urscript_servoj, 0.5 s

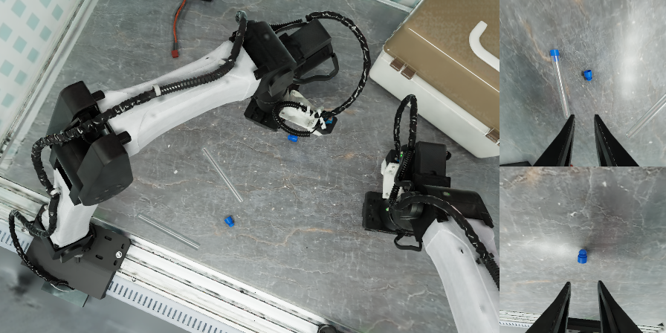R joints 17 96 60 -54 -1 2, 269 -227 52, -1 0 -100, 24 -97 0, 34. L joints -35 128 112 -67 6 61, 373 31 84, 3 -15 -99, -100 8 -4, 29. Camera 155 -5 751, 15 7 -99, 39 -92 0
servoj([0.2909, 1.6769, 1.0438, -0.9445, -0.0136, 0.0315]) # right
rq_move(160) # right
servoj([-0.6047, 2.2327, 1.9476, -1.1719, 0.1104, 1.0606]) # left
rq_move(173) # left

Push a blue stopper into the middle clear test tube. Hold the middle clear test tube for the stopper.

servoj([-0.6637, 1.9688, 1.5092, -1.0750, 0.0447, 1.2752]) # left
rq_move(170) # left
